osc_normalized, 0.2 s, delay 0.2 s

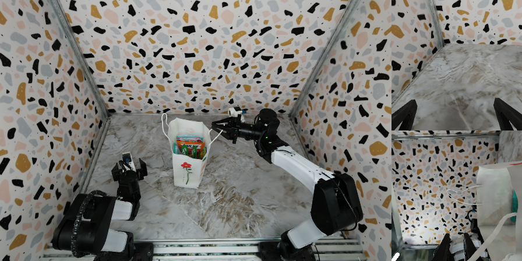R 367 -29 337, 24 97 -2, -4 -1 -100, 18. L 336 338 122, 92 32 -21, 31 -95 -10, 93. Camera -126 62 895, 64 -2 -76, -1 -100 2

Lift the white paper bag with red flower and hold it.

[0.016, 0.106, 0.154, 0.019, 0.000, 0.008, 0.65, 0.000, 0.000, 0.000, 0.000, 0.000, 0.000, -1.00]
